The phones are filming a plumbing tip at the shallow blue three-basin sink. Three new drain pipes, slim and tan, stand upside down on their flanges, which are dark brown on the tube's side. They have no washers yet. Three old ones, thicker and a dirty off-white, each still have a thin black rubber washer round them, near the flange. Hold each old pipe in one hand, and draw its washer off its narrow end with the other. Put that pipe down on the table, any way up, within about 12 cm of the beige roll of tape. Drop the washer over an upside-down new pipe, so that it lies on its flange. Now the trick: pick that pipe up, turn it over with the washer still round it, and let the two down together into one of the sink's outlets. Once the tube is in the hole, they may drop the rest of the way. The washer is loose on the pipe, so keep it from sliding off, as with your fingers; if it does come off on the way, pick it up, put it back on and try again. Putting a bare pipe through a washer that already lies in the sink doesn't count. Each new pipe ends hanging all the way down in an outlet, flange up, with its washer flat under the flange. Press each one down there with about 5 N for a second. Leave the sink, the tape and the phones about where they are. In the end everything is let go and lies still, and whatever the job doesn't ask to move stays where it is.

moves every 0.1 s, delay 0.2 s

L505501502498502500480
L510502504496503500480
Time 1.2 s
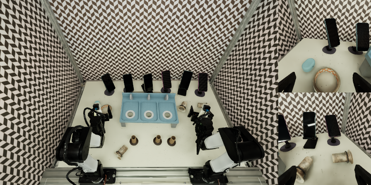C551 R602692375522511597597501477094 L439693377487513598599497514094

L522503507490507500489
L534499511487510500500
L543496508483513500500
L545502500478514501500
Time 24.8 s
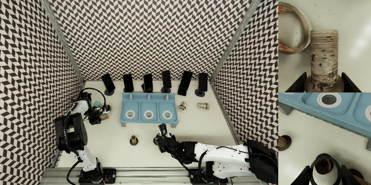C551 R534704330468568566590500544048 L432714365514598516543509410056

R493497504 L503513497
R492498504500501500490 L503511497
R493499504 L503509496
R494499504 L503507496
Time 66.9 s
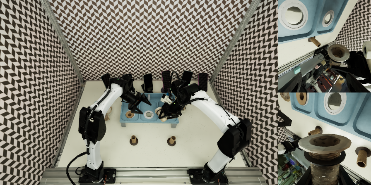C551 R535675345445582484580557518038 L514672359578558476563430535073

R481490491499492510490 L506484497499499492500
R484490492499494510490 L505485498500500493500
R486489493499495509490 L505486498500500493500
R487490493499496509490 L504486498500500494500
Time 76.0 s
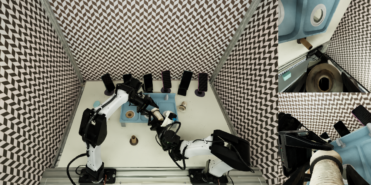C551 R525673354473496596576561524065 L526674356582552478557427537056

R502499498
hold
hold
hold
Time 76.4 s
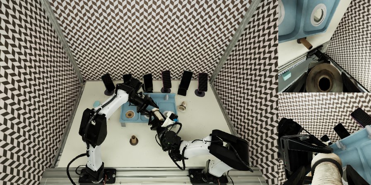C551 R526672354476493597574563523065 L526674356582552477557427537056

hold
hold
hold
hold
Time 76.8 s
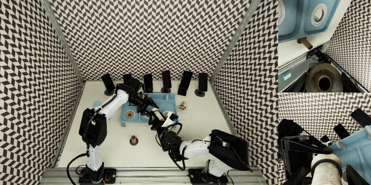C551 R526671354476492597574563523065 L526675356582552477557427538056

R499501500499499499466
R499502500499499499466
R499501500499499499483
R499500500500499500485
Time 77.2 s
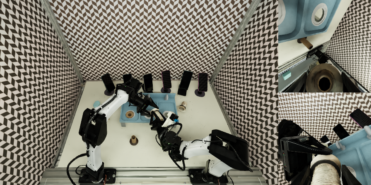C551 R527672354477493597574563523048 L526675356582552477557427538056

R499500500500499500485
R499500500500499500485
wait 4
R501499495
R503498490
R509496478
R513494468
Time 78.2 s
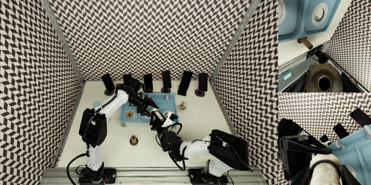C551 R527672353476493597575563523048 L526675356582552477557427538056

R516494461 L500499504
R516493459 L500498504
R503496466499500496490 L499498506504499499490
R491497474498497494490 L498498508505498499490
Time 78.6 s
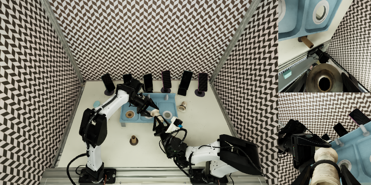C551 R531670342474493596574563524048 L527675355581553475558428538056

R472501487496494490490 L493498516510497500490
R458504495495491488490 L487498523514496502490
R462501501495493491490 L485500521513496503490
R462510503493493489490 L478500525517496506490
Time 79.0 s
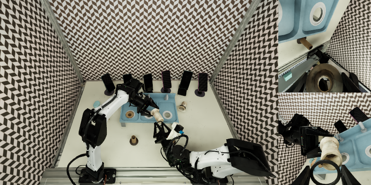C551 R528670336470496595576560526048 L527674357582552478557425534056

R461516504491493486490 L474499529521496507490
R470513505492495490490 L478499523517497507490
R471514505491495490490 L474497526520496508490
R473517505489495489490 L472495529523496509490
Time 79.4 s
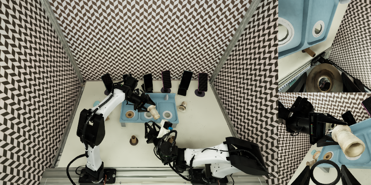C551 R515671336461506592579553530048 L521675364582557489557422526056

R478512505491497491490 L477494524519497508490
R479512505490497491490 L472493527521497509490
R481515504489498490490 L469494530522497511490
R484512505491499492490 L474493525519497510490
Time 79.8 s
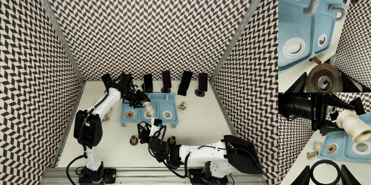C551 R506675336455520587582547532048 L513674371578562503561422513056

R486513504490499492490 L470489528521496511490
R488514503489499491490 L467486529523496512490
R489510504491500493490 L471487526520497510490
R491510503490501492490 L466486528521496512490
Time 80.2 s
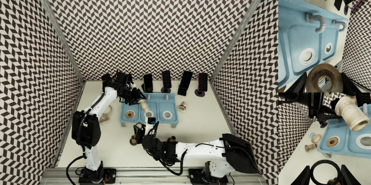C551 R501679336454534582585543531048 L506674378573567515567426503056

R493512502488501491490 L464485529522496514490
R495509503490502493490 L469486525519496513490
R497509502489502492490 L465483527520496514490
R499512501488503491490 L461481527521495515490
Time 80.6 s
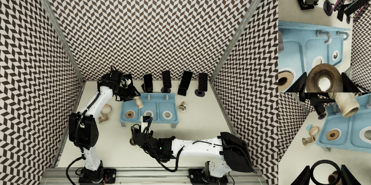C551 R498682336454545577587539529048 L498673384567570526573432495056

R499509502490503492490 L464482524519496514490
R501509501490503492490 L460480524519495515490
R504510500489504491490 L458479525520495517490
R504507501490504492490 L462480523518495515490
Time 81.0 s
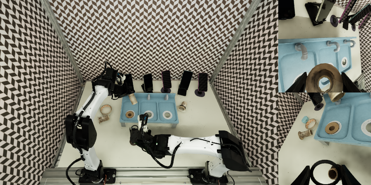C551 R496685334458558570590535525048 L487670390557572540581442487056

R505506500490504492490 L459478522519495517490
R508507499489505491490 L456476522519495518490
R508506499491505492490 L459476520518495517490
R510506498489506491490 L456480524518494518490
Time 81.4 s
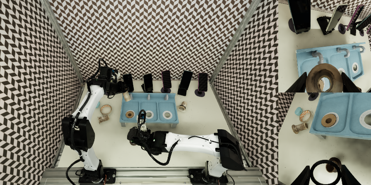C551 R497686332464569562593531520048 L477667395547572551588455483056

R513507496488506490490 L455485527519494519490
R511504499491506491490 L464488523516495516490
R510506499492505491490 L468502524514495513490
R509508499492504491490 L473516525513496512490
